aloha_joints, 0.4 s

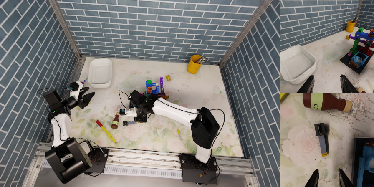R joints 58 110 85 -50 -6 -38, 212 58 91, 5 27 -96, 99 9 8, 33. L joints 36 62 34 -9 70 36, 291 326 217, 78 -59 -21, -61 -79 -1, 46. Camera -107 35 911, 51 2 -86, 7 -100 2
[0.636, 1.087, 0.598, -0.164, 1.218, 0.630, 0.50, 1.006, 1.927, 1.489, -0.875, -0.106, -0.666, 0.36]

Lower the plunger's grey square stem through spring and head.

[0.640, 1.081, 0.592, -0.162, 1.223, 0.628, 0.51, 1.057, 2.101, 1.701, -1.043, -0.080, -0.705, 0.36]
